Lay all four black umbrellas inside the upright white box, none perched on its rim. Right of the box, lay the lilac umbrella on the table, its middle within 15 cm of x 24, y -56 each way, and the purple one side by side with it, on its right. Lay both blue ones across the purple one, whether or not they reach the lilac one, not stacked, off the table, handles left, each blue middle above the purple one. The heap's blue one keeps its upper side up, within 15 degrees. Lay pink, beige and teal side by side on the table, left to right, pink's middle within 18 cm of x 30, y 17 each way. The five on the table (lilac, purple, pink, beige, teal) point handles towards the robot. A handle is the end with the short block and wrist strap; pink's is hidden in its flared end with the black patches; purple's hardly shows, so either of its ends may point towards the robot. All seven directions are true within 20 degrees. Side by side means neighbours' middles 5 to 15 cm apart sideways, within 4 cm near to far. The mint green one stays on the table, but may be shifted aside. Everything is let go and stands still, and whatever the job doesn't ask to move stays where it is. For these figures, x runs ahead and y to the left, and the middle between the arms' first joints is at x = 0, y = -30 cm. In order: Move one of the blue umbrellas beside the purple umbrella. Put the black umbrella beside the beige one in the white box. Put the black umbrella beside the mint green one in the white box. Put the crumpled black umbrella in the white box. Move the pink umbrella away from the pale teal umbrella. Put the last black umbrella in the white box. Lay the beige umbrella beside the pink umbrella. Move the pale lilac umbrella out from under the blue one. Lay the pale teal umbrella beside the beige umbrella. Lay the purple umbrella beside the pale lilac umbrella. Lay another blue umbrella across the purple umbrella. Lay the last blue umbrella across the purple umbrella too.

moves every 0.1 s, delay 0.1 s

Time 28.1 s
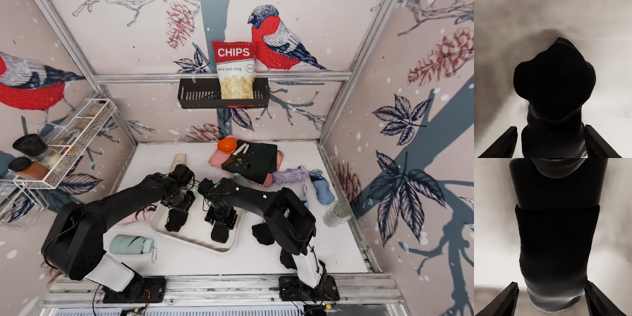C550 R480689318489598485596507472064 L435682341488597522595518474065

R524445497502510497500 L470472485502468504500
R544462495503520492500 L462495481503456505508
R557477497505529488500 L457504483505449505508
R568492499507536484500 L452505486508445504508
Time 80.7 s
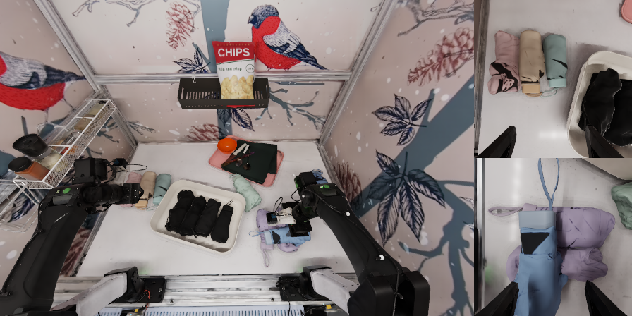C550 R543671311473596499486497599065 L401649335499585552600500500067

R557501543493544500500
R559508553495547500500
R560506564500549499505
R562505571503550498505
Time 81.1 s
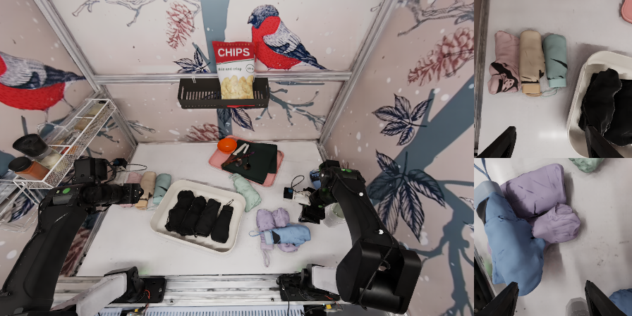C550 R559667322473596503528504596065 L401649335499585552600500500067

R564505573504551497505
R566506573504553497500
R568507573503554497500
R569506573503555497500
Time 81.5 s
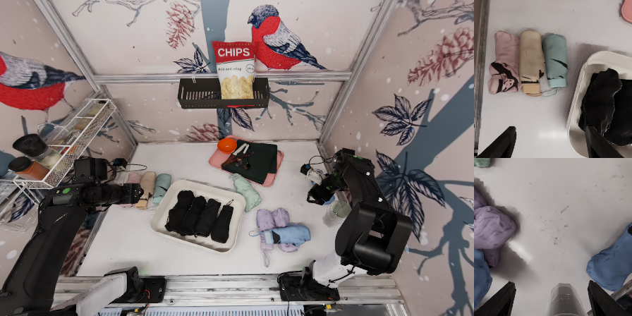C550 R577669342479597514571505570071 L401649335499585552600500500067

R565512567503552497500
R560517559503549496500
R542524539502534497500
R529527525502521497500
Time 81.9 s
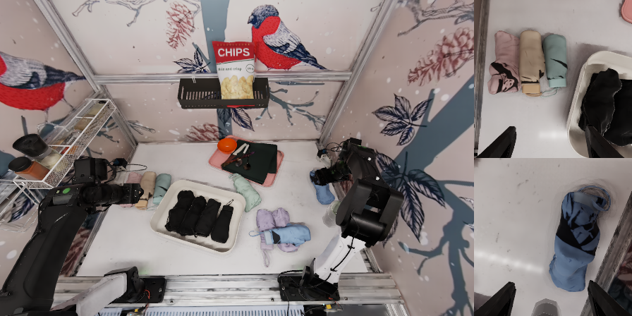C550 R595674362490597522596504527071 L401649335499585552600500500067

R519518514503511497500
R515510510503506497500
R513507508503504497500
R512506506502503497500
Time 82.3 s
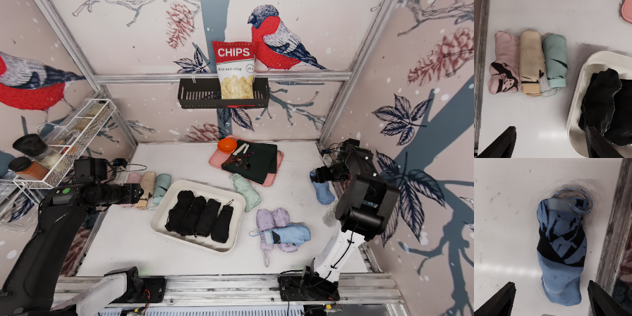C550 R599679366494597523599504512071 L401649335499585552600500500067

R511506506502502497500
R510506505501502497500
R509506504
R506506502
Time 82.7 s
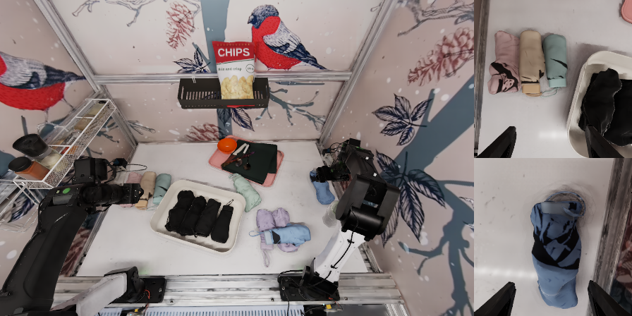C550 R601679367496597525600502509071 L401649335499585552600500500067

R503503501
hold
hold
hold
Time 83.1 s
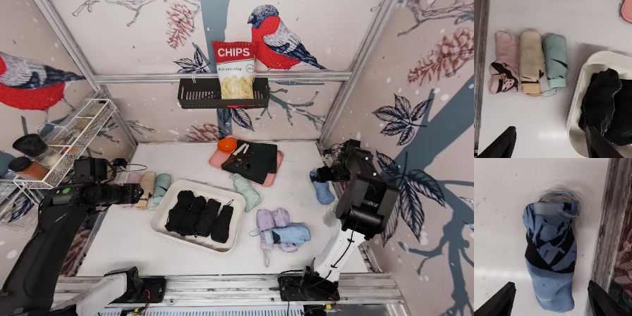C550 R602681368497597525600500509071 L401649335499585552600500500067

hold
R499510501
R499521502
R499530503
R500534505
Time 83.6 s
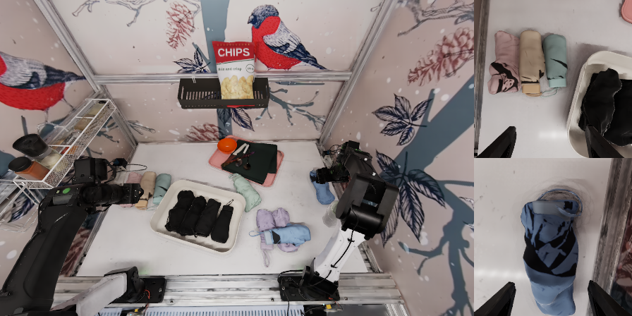C550 R602684367497597524600501509071 L401649335499585552600500500067

R501531507
R501526509
R501515509503500499500
R501506507503500499500
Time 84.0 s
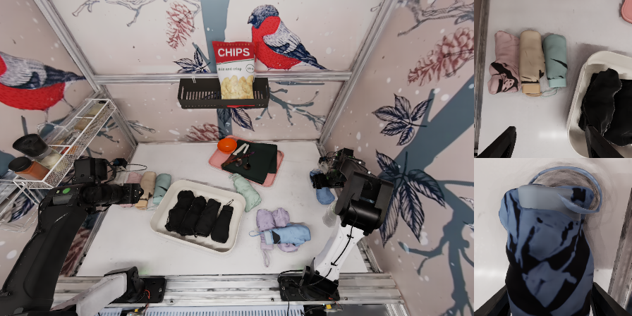C550 R602695367497597522600502508071 L401649335499585552600500500067

R501500506
R500499504
R499499502
hold
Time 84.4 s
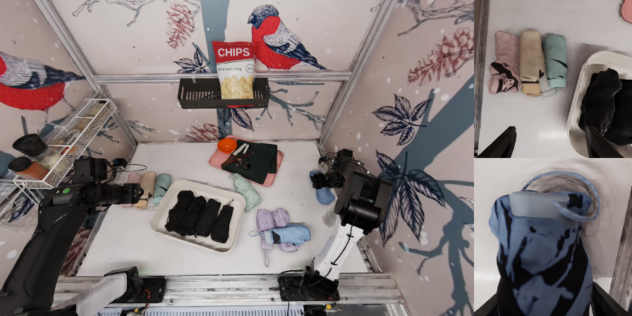C550 R603696369498597524600501508071 L401649335499585552600500500067

hold
hold
R499499500500500500460
R499499500500500500460
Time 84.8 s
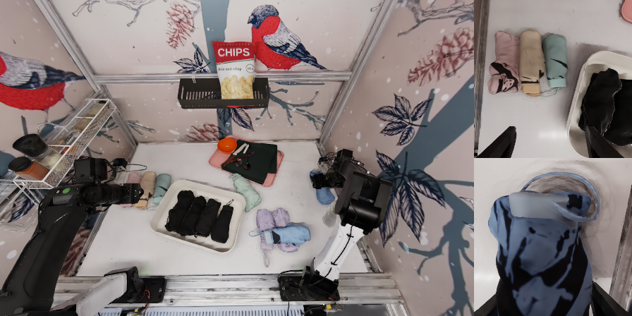C550 R603696369497597525600501508063 L401649335499585552600500500067

R500499500500500500460
R500499500500500500460
R500499500500500500460
R500499500500500500460
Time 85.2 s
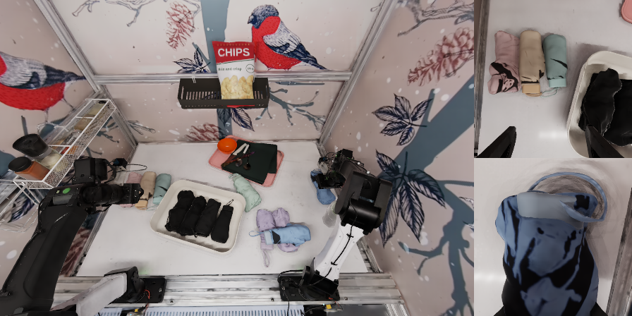C550 R603696369497597525600501508042 L401649335499585552600500500067

R500499500500500500460
R500486500
R500472500
R494449498
R490428499
R470428494504484499490
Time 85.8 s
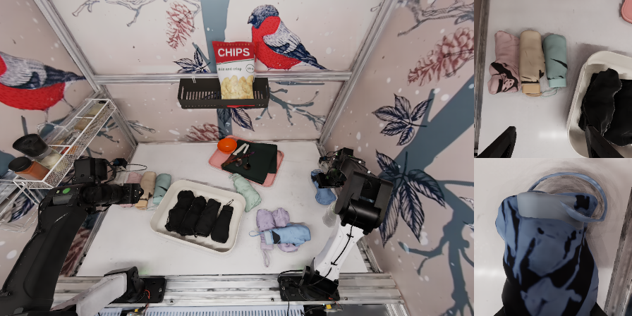C550 R602692368496598521600502507042 L401649335499585552600500500067

R451435488505469499490
R432457477503456500490
R421478470501450502490
R420491461500447503490
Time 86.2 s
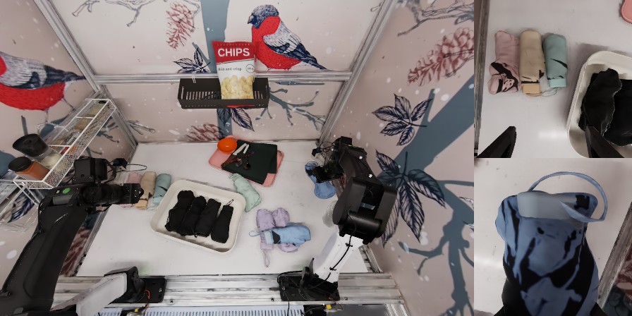C550 R589676365493597523594499533042 L401649335499585552600500500067

R424492458501446503490
R432487453503446503490
R437484449505446503490
R443485441505446504490
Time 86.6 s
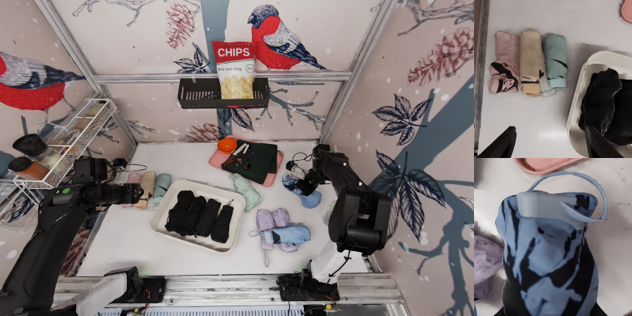C550 R568678353483598512570503571042 L401649335499585552600500500067

R447487435503447504490
R453495438502451504490
R458503442501455504490
R472514461501469504490
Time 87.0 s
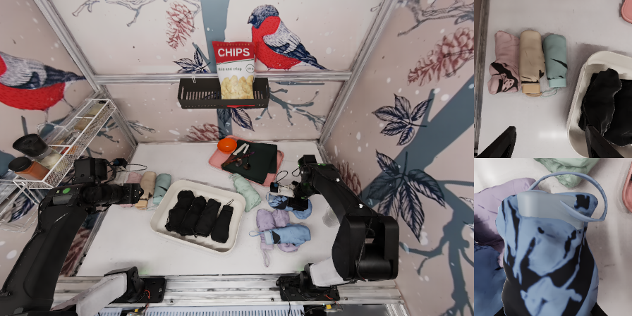C550 R550676333478597503520501598042 L401649335499585552600500500067

R485522479501482504490
R493519495502492504490
R494513503504496504490
R494509505503497504507
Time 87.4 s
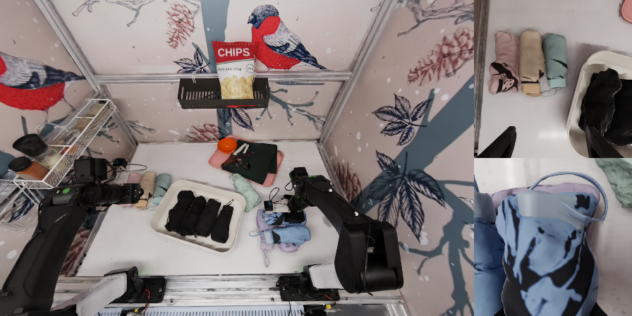C550 R545683324478597496501504600042 L401649335499585552600500500067

R494509503502498504500
R495506501501498504500
R495503500500498504500
R495501499499498504500
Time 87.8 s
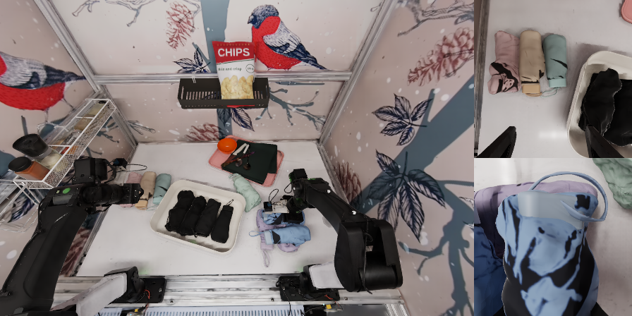C550 R545686325477597499500500600043 L401649335499585552600500500067

R495500498499498504500
R495500498499499503500
R496500498499499503500
R496500497499499503500
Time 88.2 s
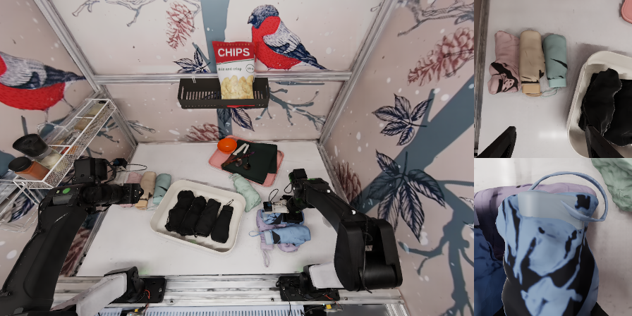C550 R545686326476597500499500600043 L401649335499585552600500500067

R497500497
R498500497
hold
hold
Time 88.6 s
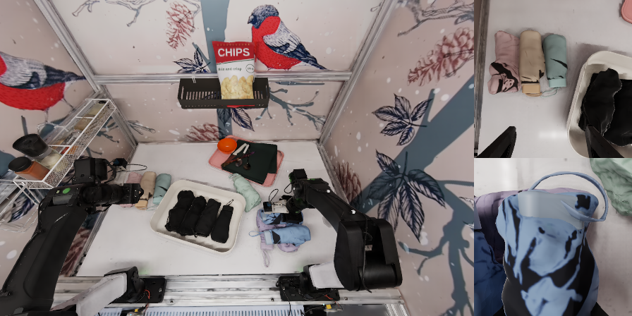C550 R544686325474597500498500600043 L401649335499585552600500500067

hold
hold
R501500499499500499523
R501499499499500499522
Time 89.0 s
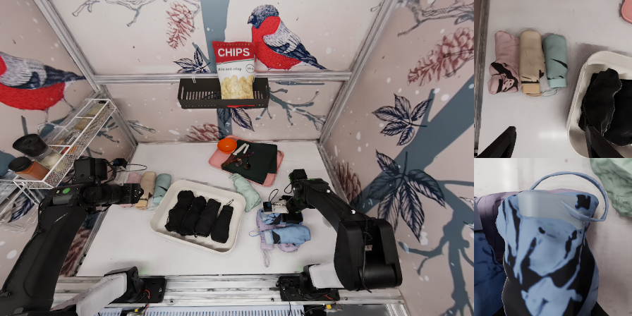C550 R544686325473596499498500600047 L401649335499585552600500500067

R501499500500500499515
hold
hold
hold
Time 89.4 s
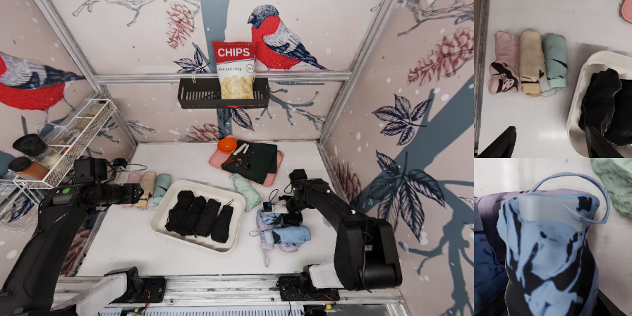C550 R544686325473596499498500600065 L401649335499585552600500500067

R501487500
R501474500
R501453501
R501437501
R501431498
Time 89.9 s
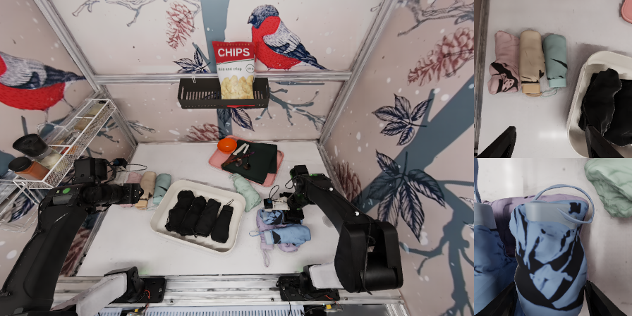C550 R544678326473596499498500600065 L401649335499585552600500500067

R502434493
R503451488496500499500
R503465487495500499500
R503482488495500499500
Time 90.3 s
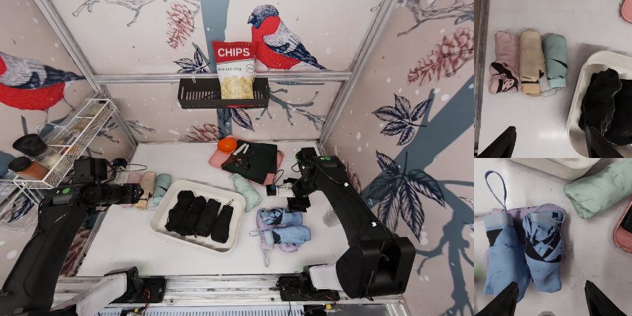C550 R543658328473596503499497600065 L401649335499585552600500500067

R502492492496500499500
R502498496
hold
R501499502
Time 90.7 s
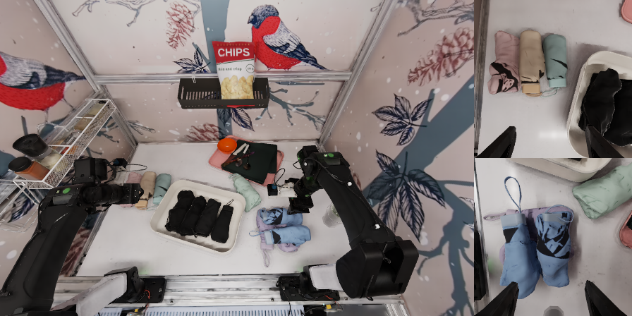C550 R544655325473596498499502600065 L401649335499585552600500500067

R501499503
R501499503
R501499502
R501499502
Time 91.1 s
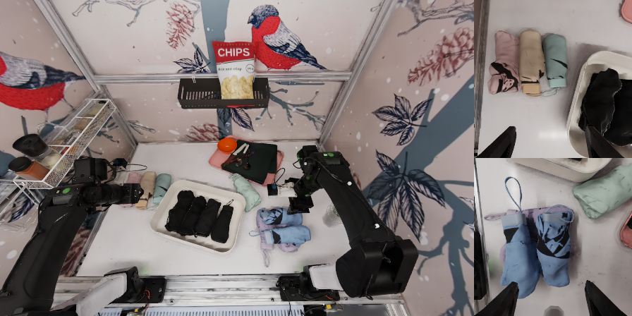C550 R543655325473596498499502600065 L401649335499585552600500500067

hold
hold
hold
hold
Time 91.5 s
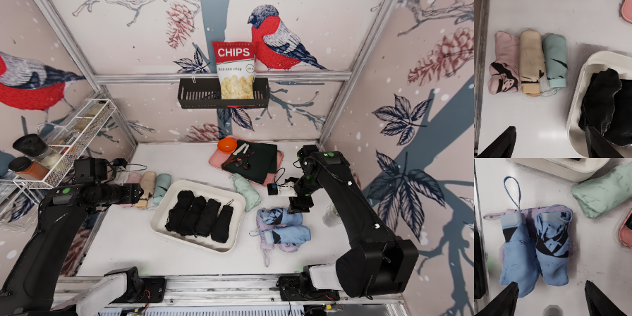C550 R544655325473596499499501600065 L401649335499585552600500500067

hold
hold
hold
hold
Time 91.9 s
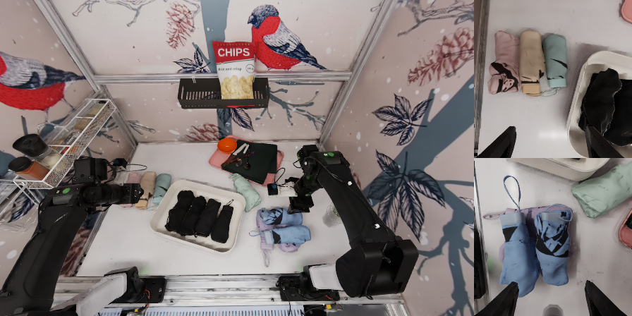C550 R544655325474596499499501600065 L401649335499585552600500500067

hold
hold
hold
hold
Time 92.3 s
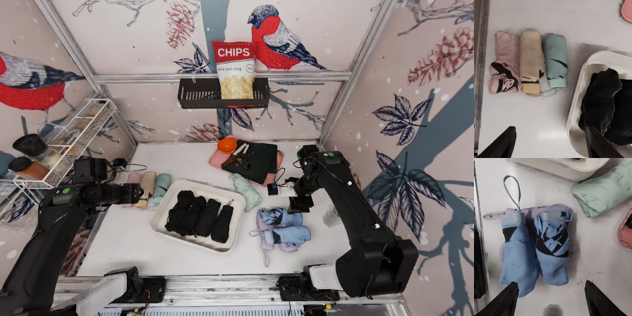C550 R544655325474596499499501600065 L401649335499585552600500500067

hold
hold
hold
hold
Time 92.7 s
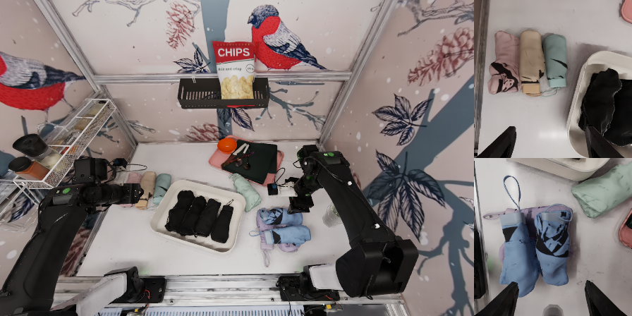C550 R544655325474596499499501600065 L401649335499585552600500500067

done
